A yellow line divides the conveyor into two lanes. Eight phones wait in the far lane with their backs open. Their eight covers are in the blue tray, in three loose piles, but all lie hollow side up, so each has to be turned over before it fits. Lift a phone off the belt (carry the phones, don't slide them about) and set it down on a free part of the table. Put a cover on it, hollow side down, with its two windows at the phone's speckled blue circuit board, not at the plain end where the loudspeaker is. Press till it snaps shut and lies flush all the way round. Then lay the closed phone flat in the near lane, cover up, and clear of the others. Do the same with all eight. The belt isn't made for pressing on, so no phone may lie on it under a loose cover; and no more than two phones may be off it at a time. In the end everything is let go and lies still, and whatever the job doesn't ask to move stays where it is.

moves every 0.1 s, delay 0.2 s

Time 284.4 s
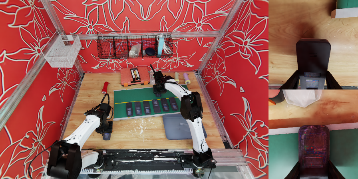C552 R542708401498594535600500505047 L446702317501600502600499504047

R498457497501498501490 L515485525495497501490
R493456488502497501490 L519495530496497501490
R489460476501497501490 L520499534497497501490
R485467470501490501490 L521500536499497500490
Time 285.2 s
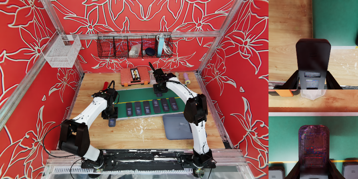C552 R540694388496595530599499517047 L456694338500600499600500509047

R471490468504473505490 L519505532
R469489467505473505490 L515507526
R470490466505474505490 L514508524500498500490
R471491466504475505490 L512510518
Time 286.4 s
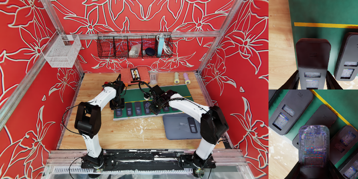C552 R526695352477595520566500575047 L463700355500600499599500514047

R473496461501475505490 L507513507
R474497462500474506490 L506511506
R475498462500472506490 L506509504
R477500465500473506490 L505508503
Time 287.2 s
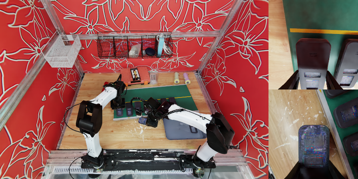C552 R516698327470595505522501598047 L464702357501600501599499514047

R484511481499489506490 L502504501
R485509489500490506490
R486510492500491506490
R486509493499491506490
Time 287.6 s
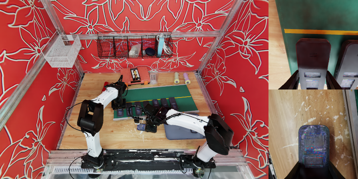C552 R514703321470595502512502599047 L465704357500600500599500513047

R488511493498492505490
R488511493498492504490
R489512493497493503490
R490513492497493503490
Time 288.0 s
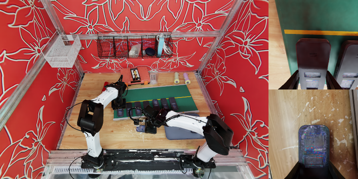C552 R513705320467594502506500600047 L465704357501600500599499513047

R491514492497493503490
R491514491497493502490
R490513492496493502490
R490510492496495502490
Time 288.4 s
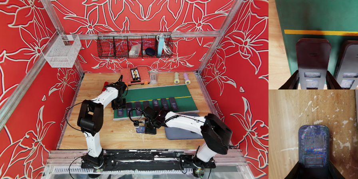C552 R512708320467594501502499600047 L465704357501600500599499513047

R491508493496496503490
R492506493497496503490
R493505493497496503490
R493505493496497502490
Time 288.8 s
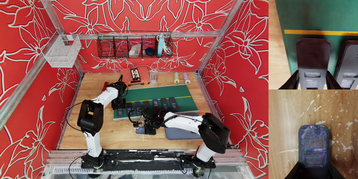C552 R512710319467594500500500600047 L465704357501600500599499513047

R493504494496497502490
R493503495497498502490
R495501497498498501490
R496499499
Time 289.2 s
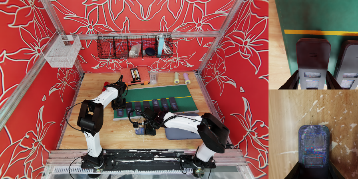C552 R511711318466594497498502600047 L465704357501600500599499513047

R497498501
R498498502
R498498502
R499498502
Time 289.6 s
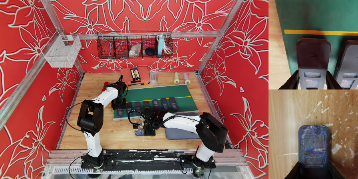C552 R510711317465594496497503600047 L465704357501600500599499513047

R500498501
hold
hold
hold
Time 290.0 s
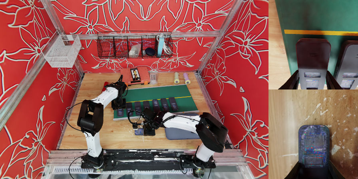C552 R510711318465594496497503600047 L465704357501600500599499513047

hold
R501502500 L500501500
R501504500 L500502499
R501506501 L500504499
R501508500 L500505499
R501509500 L500505499
R501510500 L500505499
R502511499 L500505498500500500516
R503513499 L500505498500500500516
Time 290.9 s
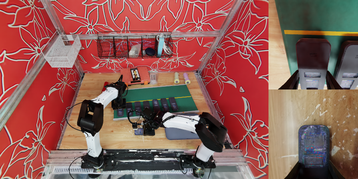C552 R509711318465593497497503600047 L465704357501600500599499513047

R504512498 L500504498500500500514
R504510498 L500502499
R504508498500500499521 L500492500
R504508498500500499521 L500482500
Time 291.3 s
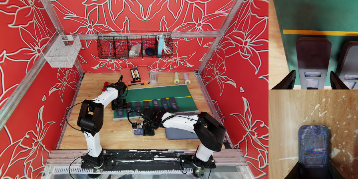C552 R509713318464593497497502600047 L465705357501600500599499513061

R505508498500500499519 L505470498
R505508497 L511458497
R505498497499502498500 L516459494501501494500
R503487498499503499500 L518464489500501488500
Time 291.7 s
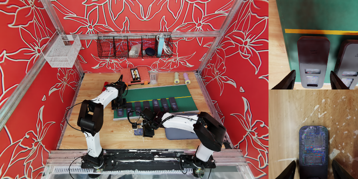C552 R509713318464593497497502600067 L466702357500600500599500513061

R503471499499505498500 L521470484500501482500
R503457500499507499500 L528471484500501478500
R510449503500508500500 L530476484500501478500
R521450504500509500500 L530479487500501479500
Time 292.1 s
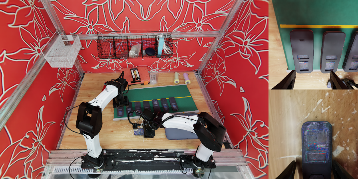C552 R510712317466594495498504600067 L471693355509600502599490512061

R532464503498515496500 L527483490500501482500
R537476503496522494500 L526484492501501483500
R542485505496525493500 L523484493501501485500
R547490505496526494500 L520484494502501487500
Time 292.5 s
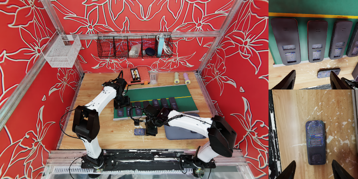C552 R515699317466594497508506599067 L478690351527596500596473512061

R553495505496526493500 L518484496502501488500
R555497504496526493500 L517485496502501489500
R553496504496525494500 L516486496502501490500
R553496503496524494500 L515486496502501490500
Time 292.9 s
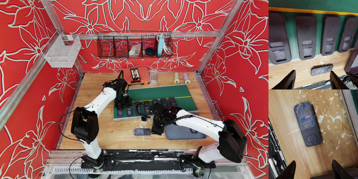C552 R528697319471596501532509594067 L482688350535594500593465512061

R553496503497523494500 L514486495502502490500
R552497502497523494500 L514485496503502490500
R553498500496523493500 L512487497502501492500
R553498500496522493500 L510488498502501494500
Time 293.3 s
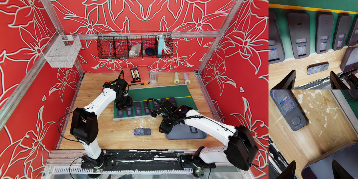C552 R541697321474597503550510586067 L485687349539592500591461512061

R553498500496522493500 L508489499502501495500
R553498498496522493500 L506490499502501495500
R552498498496521494500 L506490499502501495500
R552498497495521494500 L506490499502501495500
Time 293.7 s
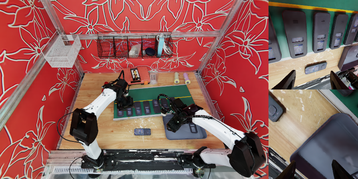C552 R557696323480598505571511570067 L486686349542591500590459512061

R551499496495521493500 L505491499502501496500
R551499495495520493500 L503494499502501498500
R550499495495519493500 L502498499
R550498495495520493500 L501500500
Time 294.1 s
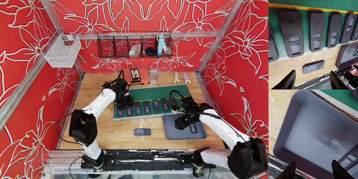C552 R572696324485599505586510550067 L487684349545589502589455510061

R544499495495520493500 L500501500
R538500495494520493500
R532502496495516494500
R530503497496512495500
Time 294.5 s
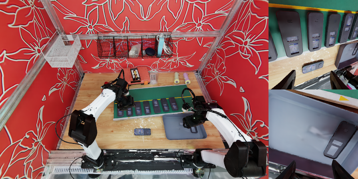C552 R585697324491599504595508530067 L488684349545589502589455510061

R526503499498510495500
R522505499498508496500
R517507500498507496500
R515508499498507496500
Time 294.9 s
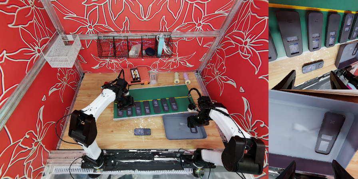C552 R592699324493600501598507519067 L488684349545589502589455510061

R512509497498506496500
R511509496498507496500
R510509496498507497500
R511508497498508497500
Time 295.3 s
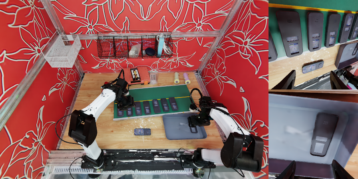C552 R594701325494600501599505515067 L488684349545589502589455510061

R511508496498508497500
R510508496498508496500
R509506496498506497500
R507503496498505497500
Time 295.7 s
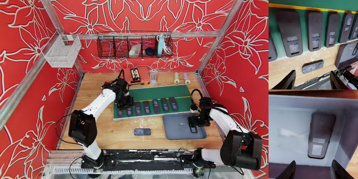C552 R596704325495600501599504510067 L488684349545589502589455510061

R507501496498504497500
R506500495498504498500
R506500495498503498500
R505500495498503498500
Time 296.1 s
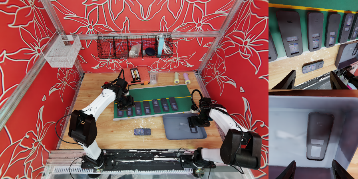C552 R596705325496600500600504508067 L488684349545589502589455510061

R504500495498502498500
R503500496
R502500496
R501500497
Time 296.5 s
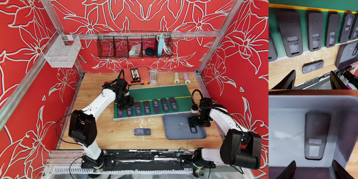C552 R598705325498600500600502506067 L488684349545589502589455510061

R500500498
hold
hold
hold
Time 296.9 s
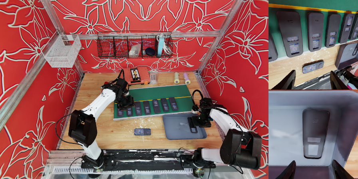C552 R598705324498600499600502505067 L487684349545589502589455510061

hold
R499505500500501500500
R499510500500502500500
R499513501501503500500
R500513504502503500500
R500510506503503500500
R501509507503502499500
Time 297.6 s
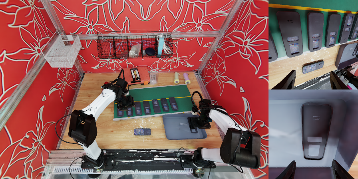C552 R598708322498600497600502503067 L487684349545589502589455510061

R500508507503502499500
R500508506503502500500
R500508506503502500500
R500508506502502500500
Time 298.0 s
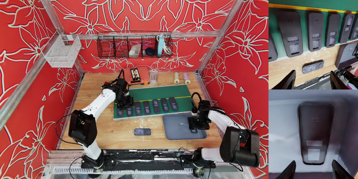C552 R598710323498600497600502501067 L487684349545589502589455510061

R500508506502502500500
R500508506502502500500
R500506505503502500500
R500503505
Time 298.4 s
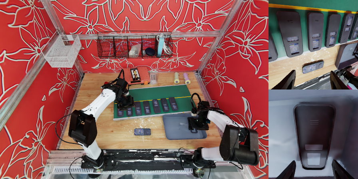C552 R598713323498600497600502499067 L487684349545589502589455510061

R500501505
R500500505
R500500505
R500500504
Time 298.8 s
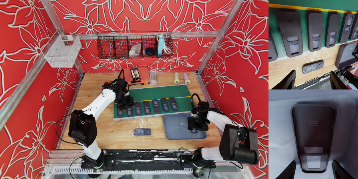C552 R598714323498600498600502498067 L487684349545589502589455510061

R500500504
R500500502
hold
hold
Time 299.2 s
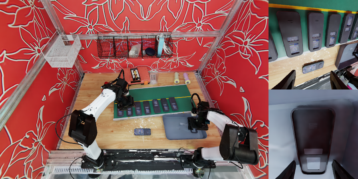C552 R598714324498600499600502498067 L487684349545589502589455510061

hold
R500500500500500500460
R500500500500500500460
R500500500500499500460
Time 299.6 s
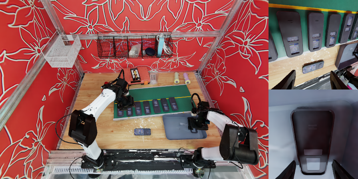C552 R598714324498600500600502498050 L487684349545589502589455510061

R500500500500500500460
R500500500500500500460
R500500500500499500460
hold
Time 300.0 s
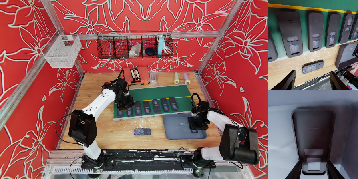C552 R598714324498600500600502498046 L487684349545589502589455510061

hold
R500491500
R500482500
R499468500500500502490
R500455502501500505490
R491453504501499507490
R480456501499498509490
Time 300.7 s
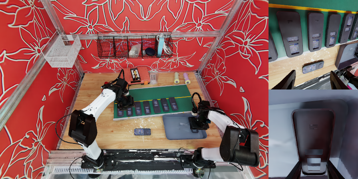C552 R598708324498600500600502497046 L488684349545589502589455510061

R470468498497497516490
R466476497497498522490
R460481499498499527490
R454484503499498530490
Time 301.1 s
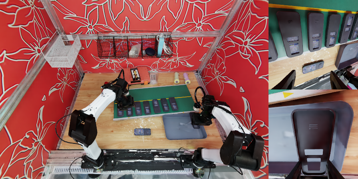C552 R594697326488599501599512498046 L488684349545589502589455510061

R449484507500498531490
R446483509500498531490
R444481511501498531490
R442480512501499532490
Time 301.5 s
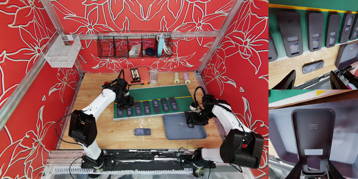C552 R583695326463593499593537497046 L488684349545589502589455510061

R442479512501499532490 L503499499500500494516
R443479514502500532490 L507499498500501488516
R443480513501500532490 L512498496500501480509
R443481512501500533490 L515496494501502474500
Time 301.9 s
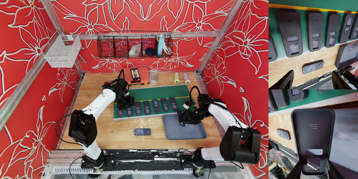C552 R568691329440580499580560499046 L488684349547588502588453510076

R444482511500500533490 L517490494503502470500
R444480512500500533490 L521483496506503468500
R445479514501500533490 L523479498507503466500
R445477515501500533490 L523479499507503466500
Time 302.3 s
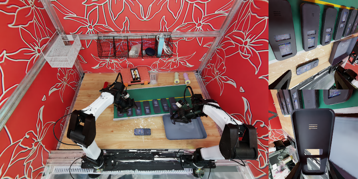C552 R553689331421561499561579499046 L491687346564577499576436512076

R447477515501500534490 L522479498506502465500
R448475515501499534490 L521478498507502465500
R453474516503499535490 L520476498507503465500
R458471516504498535490 L519473500508503465500
